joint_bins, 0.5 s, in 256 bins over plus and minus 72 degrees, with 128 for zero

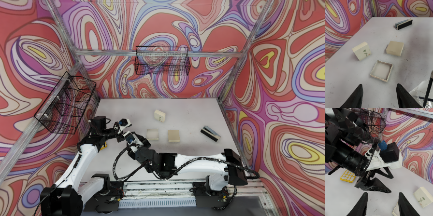R joints 84 89 70 4 45 -1, 169 133 312, 78 60 -18, 63 -75 21, 45. L joints -3 58 42 -22 50 43, 273 166 224, 48 -78 -40, -88 -44 -19, 50. Camera -142 -6 911, 65 -1 -76, 0 -100 2

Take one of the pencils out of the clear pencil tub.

131 111 67 183 109 100 140 128 128 128 128 128 128 139
